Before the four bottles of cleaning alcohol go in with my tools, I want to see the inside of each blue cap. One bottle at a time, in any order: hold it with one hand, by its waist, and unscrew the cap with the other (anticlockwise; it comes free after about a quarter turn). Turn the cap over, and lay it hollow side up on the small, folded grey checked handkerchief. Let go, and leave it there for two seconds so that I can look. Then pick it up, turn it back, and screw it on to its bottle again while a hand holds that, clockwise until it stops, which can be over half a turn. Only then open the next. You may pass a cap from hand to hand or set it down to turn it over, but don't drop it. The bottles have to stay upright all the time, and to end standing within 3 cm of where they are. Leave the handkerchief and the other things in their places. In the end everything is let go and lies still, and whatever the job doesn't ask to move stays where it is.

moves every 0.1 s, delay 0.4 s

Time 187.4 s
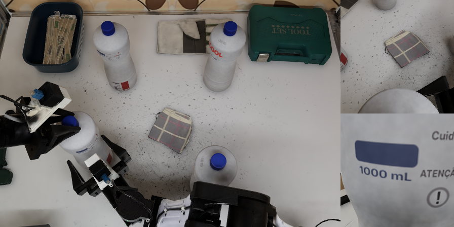C566 R445679307435489575576497565090 L449649310568563539550500413030

R495496511502501503500
R497496509502501502500
R499497507
R500497506
R500497506
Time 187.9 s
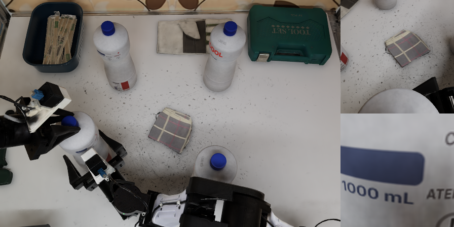C566 R443679310435487575575497566090 L448649310567563539550500413030

R500497506
R501498505
R501499503
hold
hold
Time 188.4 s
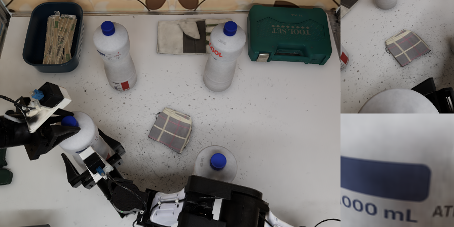C566 R442679311435486575575497566090 L448649310567563539550500414030

hold
hold
hold
hold
R500500500500500500470
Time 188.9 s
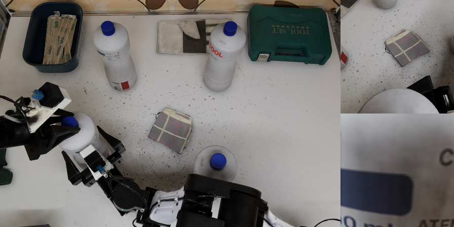C566 R442678312435485575576497565090 L448649310567563539550500414030

R500500500500500500470
R500500500500500500482
R500500500500500500483
R500500500500500500483
R500494500 L500500500500497500490
R500489500 L500500500500495500490
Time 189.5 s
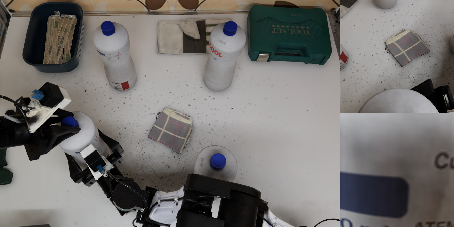C566 R442678312436485575576497565077 L448649310567563539550500414030

R501489500500502500490 L499501501500487500490
R501489500500504500490 L499502501501480500490
R501489501500505500490 L498502501500475500490
R502489503500506500490 L498502502499473499490
R502489503500507500490 L496502504498471498490
R503490504500508500490 L496504505497470497490
R502491504500508500490 L494504505497469497490
R502491504500508500490 L493504506497468498490
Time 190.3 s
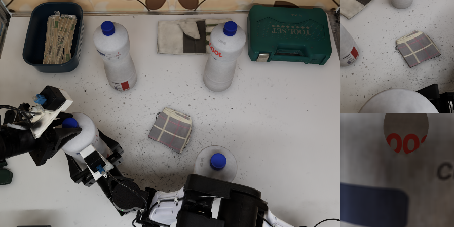C566 R442678312437485576577497564077 L449648309557563553566504425030

R501491503501507500490 L492505506497468498490
R501491503501507500490 L491505506498467498490
R500491502501506499490 L490505506499466497490
R499490502501506499490 L489504505500466497490
R499490502502506499490 L488503505500465497490
